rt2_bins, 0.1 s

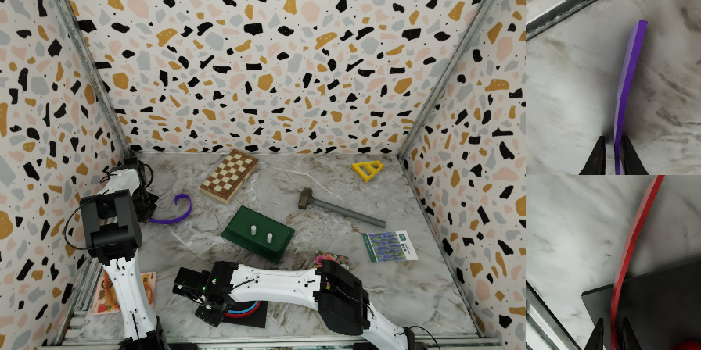R 116 169 33, 7 15 -99, 90 -43 0, 18. L 415 433 15, 3 8 -100, 93 -38 0, 16. Camera -125 75 882, 65 -4 -76, -1 -100 4

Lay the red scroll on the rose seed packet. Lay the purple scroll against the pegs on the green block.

0 128 128 128 127 128 128 255 128 128 128 128 129 128 255
